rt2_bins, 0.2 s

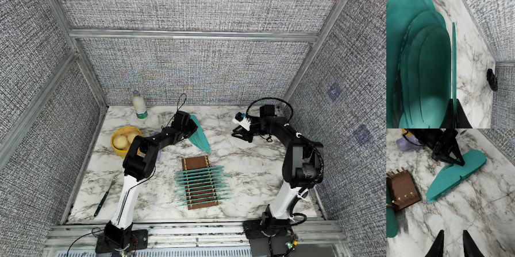R 418 -227 138, 34 70 -63, 90 -45 -1, 24. L 537 -43 49, 56 -60 -57, 15 -60 78, 2. Camera -123 50 896, 61 -7 -79, -8 -100 3

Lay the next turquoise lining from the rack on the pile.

0 128 128 128 128 128 128 186 128 128 129 128 128 128 255
